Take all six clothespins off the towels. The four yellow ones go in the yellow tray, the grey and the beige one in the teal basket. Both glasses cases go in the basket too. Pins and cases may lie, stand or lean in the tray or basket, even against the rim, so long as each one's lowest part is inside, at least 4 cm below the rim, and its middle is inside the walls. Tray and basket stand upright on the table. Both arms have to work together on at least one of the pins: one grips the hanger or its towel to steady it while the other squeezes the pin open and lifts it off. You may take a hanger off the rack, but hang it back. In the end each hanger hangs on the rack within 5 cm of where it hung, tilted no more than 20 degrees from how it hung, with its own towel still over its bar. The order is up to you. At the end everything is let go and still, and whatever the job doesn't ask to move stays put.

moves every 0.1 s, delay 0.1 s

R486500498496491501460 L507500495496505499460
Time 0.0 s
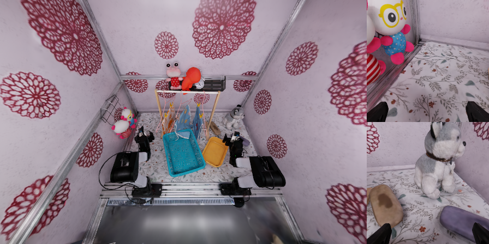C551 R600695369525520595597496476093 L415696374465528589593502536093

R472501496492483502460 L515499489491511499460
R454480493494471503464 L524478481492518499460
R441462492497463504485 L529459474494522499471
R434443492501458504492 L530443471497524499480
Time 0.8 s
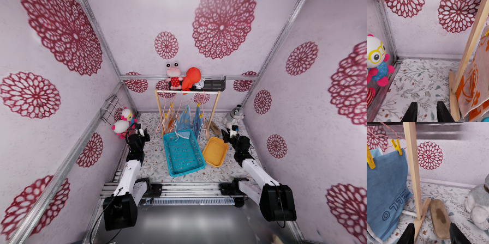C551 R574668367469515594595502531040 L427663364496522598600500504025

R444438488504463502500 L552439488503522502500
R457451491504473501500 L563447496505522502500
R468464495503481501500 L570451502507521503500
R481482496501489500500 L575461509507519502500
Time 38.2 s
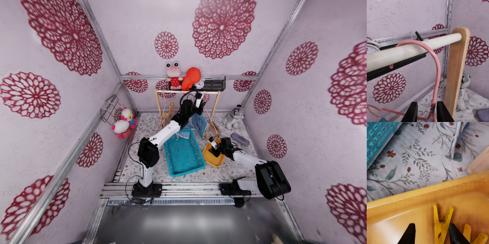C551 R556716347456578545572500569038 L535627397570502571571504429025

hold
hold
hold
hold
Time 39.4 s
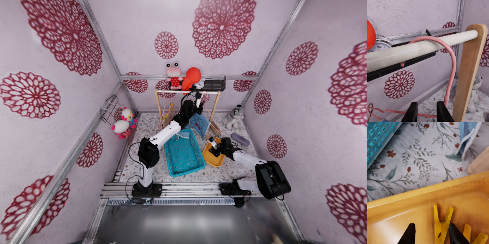C551 R556716347456578545572500569038 L534628398558504581581507441025

L498497500501473503500
L497498501501473503500
L497499501501474504500
L501499499501480503500
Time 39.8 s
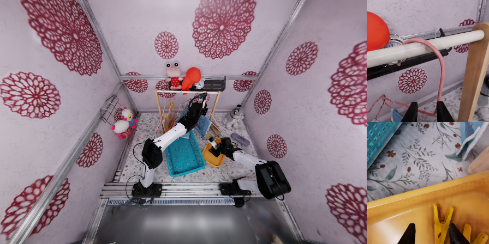C551 R556716347456578545572500569038 L535628398542504591590510458025

L505498497501485502500
L502498497501490501500
L500498497500494500500
L498498497500496500500
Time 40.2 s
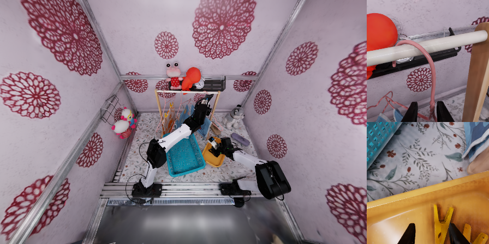C551 R556716347456578545572500569038 L537628397530503595594513469025

L499498497
L500497497
L500497497
L501497497
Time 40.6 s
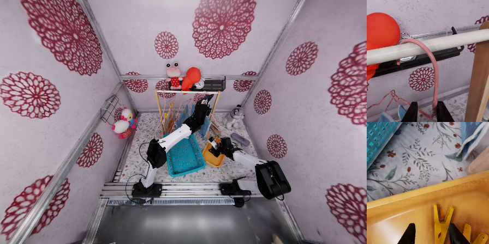C551 R556716347456578545572500569038 L536628398528504596595513472025

L502497497
L502498498
hold
hold
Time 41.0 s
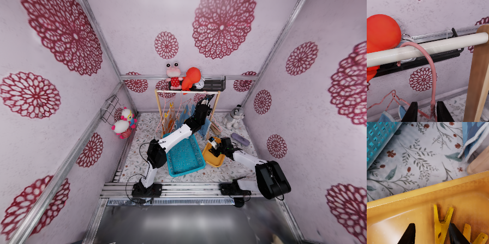C551 R556716347456578545572500569038 L537627397527503596595513472025

hold
L505501504
L509501507499500499500
L509502506
L505505503
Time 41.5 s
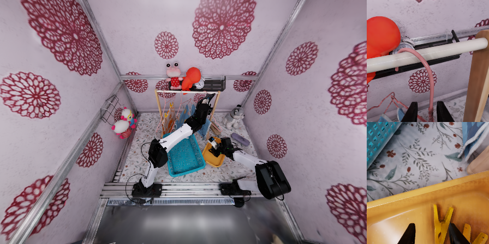C551 R556716347456578545572500569038 L539626398527502596595512473025

L502506500499500500495
L501503499499500499495
L501503500500500499494
L501503500499500499494
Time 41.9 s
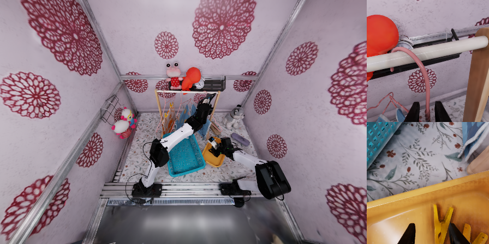C551 R556716347456578545572500569038 L539627398527503596595513473019

L501503500500500499494
L501503500500500499494
L500503500500500500494
L500502500500500500495
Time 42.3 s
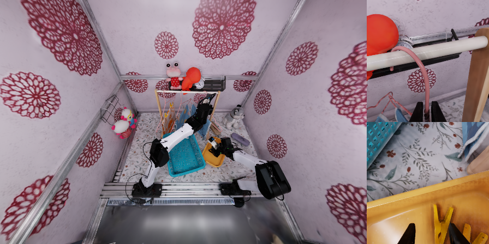C551 R556716347456578545572500569038 L539627398527503596595512473011

hold
hold
hold
hold
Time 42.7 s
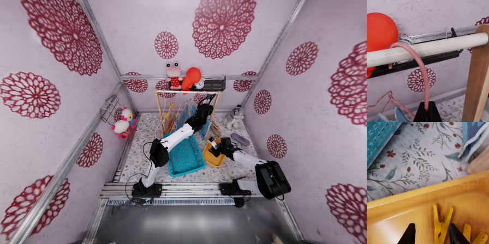C551 R556716347456578545572500569038 L539627398527503596595512473006

hold
L500499500500500500495
L500499500500500500495
hold
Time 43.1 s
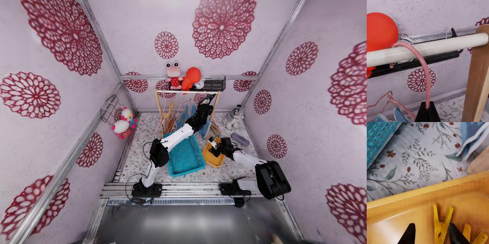C551 R556716347456578545572500569038 L539627398527503596596512473003

hold
hold
L500499500500500500507
hold
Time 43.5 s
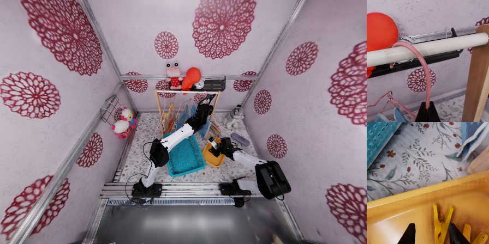C551 R556716347456578545572500569038 L539628398527503596596512473003

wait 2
L500496500500502500500
L499493499500504500500
L498493499500509500500
L498493497500514500500
L497493496500517500500
L495493496500519500500
L495494496500519500500
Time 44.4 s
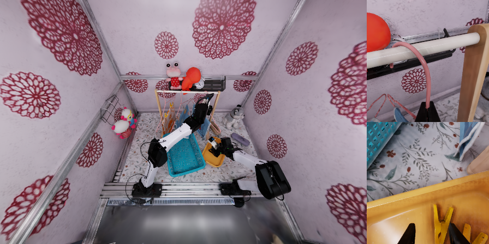C551 R556716347456578545572500569038 L540628398539504592591511461003

L494493496500519500500
L494494496501519500500
L493494495501519500500
L493494495501519500500
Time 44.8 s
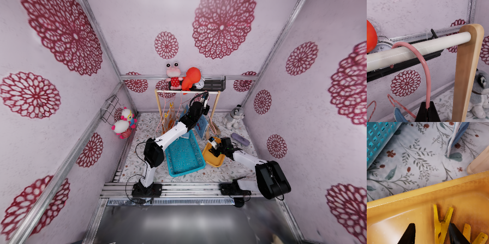C551 R556716347456578545572500569038 L539627398555504584583510445003

L493494494501519500500
L493494494501517500500
L493494494501516500500
L493497494500511500500
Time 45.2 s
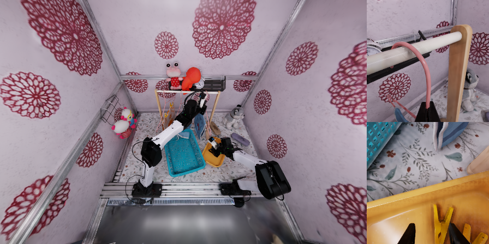C551 R556716347456578545572500569038 L539627398566504575574510434004

L494500494500508500500
L494500494500505500500
L493499496
L494499497
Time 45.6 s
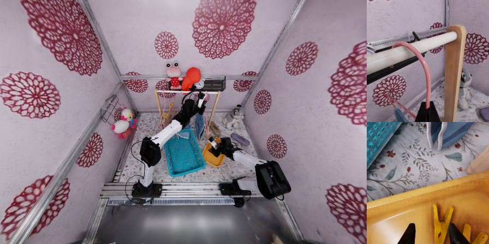C551 R556716347456578545572500569038 L539627397571503570570509429004

L494499497
L493499497
L493499497
L494499497
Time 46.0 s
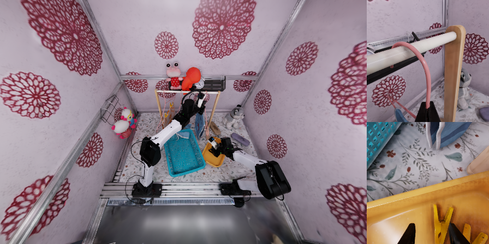C551 R556716347456578545572500569038 L538627397572503569569509428004

L496499498
L498500499
hold
hold
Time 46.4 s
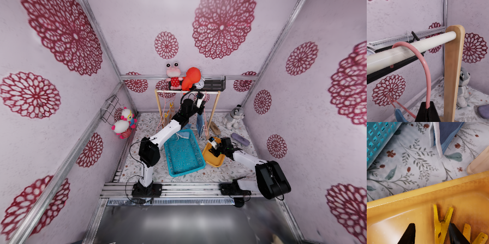C551 R556716347456578545572500569038 L537627397572504569568509428004

hold
hold
hold
hold
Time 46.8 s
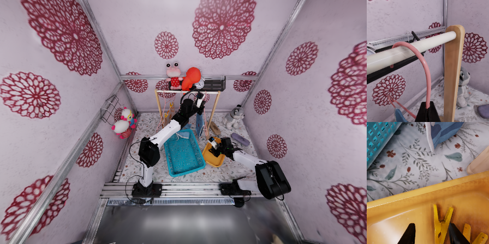C551 R556716347456578545572500569038 L537627396572504569568509428004

hold
hold
hold
hold
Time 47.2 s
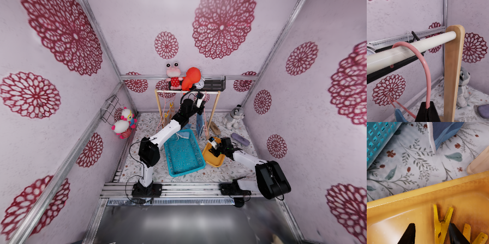C551 R556716347456578545572500569038 L537627396572504569568509428004

L500500500500499500514
hold
hold
L500494499502500499494
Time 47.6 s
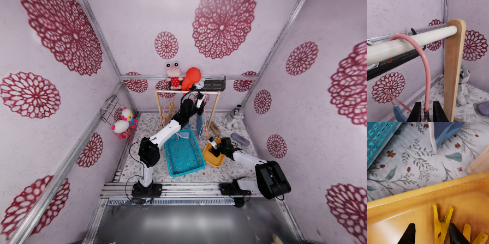C551 R556716347456578545572500569038 L537629396572506569568509427016

L500493499503500499495
L500493499502500499495
L500493499502500499495
L500493499
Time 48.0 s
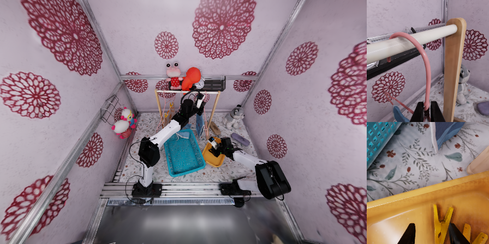C551 R556716347456578545572500569038 L537629396572506569568509427009

L500493499
L500493499
L501494499
L501495499
